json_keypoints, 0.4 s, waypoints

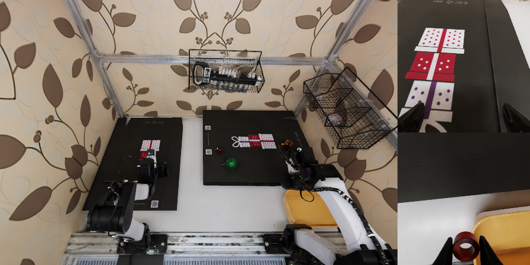R 207 -311 143, 29 -4 -96, -12 -99 1, 30. L 355 295 45, 82 2 -58, 4 -100 2, 93. Camera -123 79 885, 64 -1 -77, -1 -100 1
{"right": {"points": [172.6, -305.8, 257.5, 210.3, -286.2, 142.6, 204.5, -335.5, 143.0]}, "left": {"points": [256.7, 292.3, 114.1, 357.4, 238.8, 46.2, 352.4, 351.7, 44.0]}}

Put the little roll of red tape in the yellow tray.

{"right": {"points": [135.0, -379.2, 227.9, 176.8, -371.1, 113.5, 163.0, -412.6, 114.0]}, "left": {"points": [256.8, 292.3, 114.2, 357.4, 238.8, 46.3, 352.4, 351.7, 44.0]}}
